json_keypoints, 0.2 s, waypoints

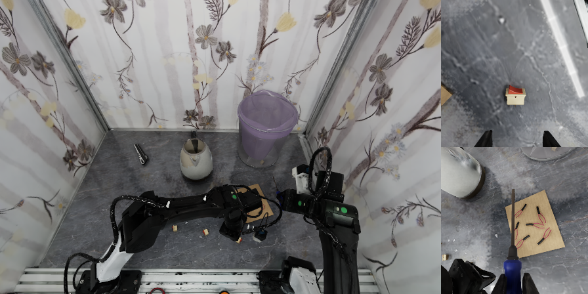R 217 -272 226, 57 38 -72, 5 -90 -44, 14. L 152 -126 65, -10 -16 -98, -90 44 2, 39. Camera -114 -52 864, 65 -2 -76, 0 -100 2
{"right": {"points": [148.0, -318.2, 313.0, 216.1, -256.8, 233.8, 217.7, -287.7, 218.7]}, "left": {"points": [163.7, -107.3, 183.0, 125.5, -113.5, 65.6, 178.5, -139.2, 64.5]}}

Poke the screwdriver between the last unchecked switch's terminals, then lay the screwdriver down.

{"right": {"points": [147.9, -318.2, 313.2, 216.3, -263.2, 230.8, 217.2, -281.2, 222.0]}, "left": {"points": [161.5, -114.3, 168.8, 123.0, -120.7, 51.4, 176.6, -146.5, 50.4]}}
